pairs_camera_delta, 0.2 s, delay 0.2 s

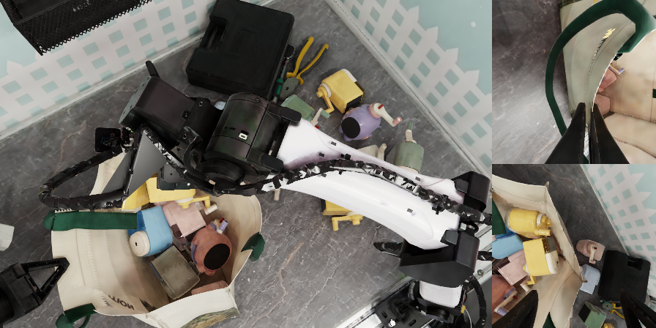R -113 -34 608, -43 -8 90, 5 -100 -7, 81. L -288 158 616, 53 -33 78, 67 -40 -63, 3. Camera 820, 0 -35 -94

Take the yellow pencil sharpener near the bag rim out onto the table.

R: position x=-5 y=+47 z=-1 rotation rx=+7.6 ry=+2.0 rz=-2.0 grip=-1 | L: position x=+0 y=+0 z=+0 rotation rx=+0.0 ry=-0.1 rz=+0.0 grip=-3
